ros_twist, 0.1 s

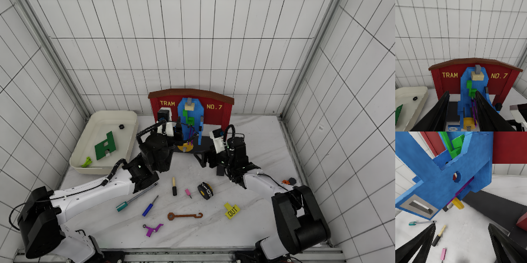R 382 -94 157, 61 69 -39, 59 -73 -35, 92. L 384 26 349, 99 -11 2, -11 -99 2, 45. Camera -120 -62 880, 64 0 -76, 0 -100 0

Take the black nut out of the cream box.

right_twist: {linear: {x: 0.000, y: 0.000, z: 0.000}, angular: {x: 0.00, y: 0.00, z: 0.00}}
right_gripper: {position: 0.092}
left_twist: {linear: {x: -0.036, y: 0.154, z: 0.063}, angular: {x: 0.08, y: 0.17, z: 0.12}}
left_gripper: {position: 0.046}
